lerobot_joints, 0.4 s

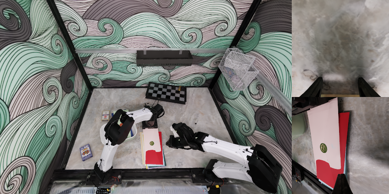R joints 45 68 31 -20 -14 51, 170 -75 72, 21 55 -81, 4 -83 -55, 0. L joints -42 122 86 -48 -8 -47, 321 36 15, 18 3 -98, 7 -100 -2, 59. Camera -151 66 890, 66 -1 -75, -1 -100 0
{"right_j1.pos": 44.9, "right_j2.pos": 68.0, "right_j3.pos": 30.9, "right_j4.pos": -19.9, "right_j5.pos": -14.1, "right_j6.pos": 51.0, "right_grip.pos": 0, "left_j1.pos": -42.4, "left_j2.pos": 122.0, "left_j3.pos": 85.8, "left_j4.pos": -48.0, "left_j5.pos": -8.1, "left_j6.pos": -46.7, "left_grip.pos": 65}

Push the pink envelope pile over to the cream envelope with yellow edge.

{"right_j1.pos": 44.9, "right_j2.pos": 68.1, "right_j3.pos": 30.9, "right_j4.pos": -19.9, "right_j5.pos": -14.1, "right_j6.pos": 51.0, "right_grip.pos": 0, "left_j1.pos": -45.1, "left_j2.pos": 118.1, "left_j3.pos": 80.8, "left_j4.pos": -47.1, "left_j5.pos": -7.2, "left_j6.pos": -49.4, "left_grip.pos": 66}
